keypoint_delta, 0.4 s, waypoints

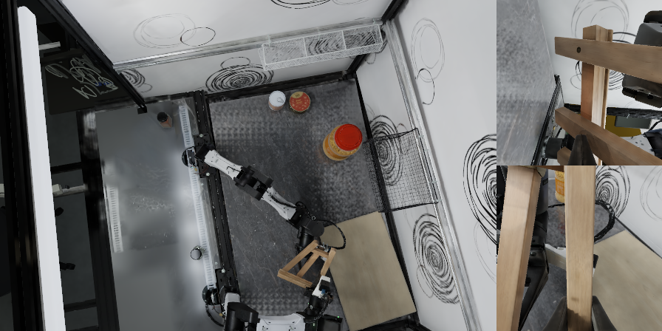R 286 1351 -209, 31 44 85, 95 -10 -29, 18. L 217 1405 -191, -19 7 -98, 3 -100 -8, 0. Camera 1537, 0 99 16, 100 0 0

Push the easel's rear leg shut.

R500500502517499495483503505 L500492500499498501499498501
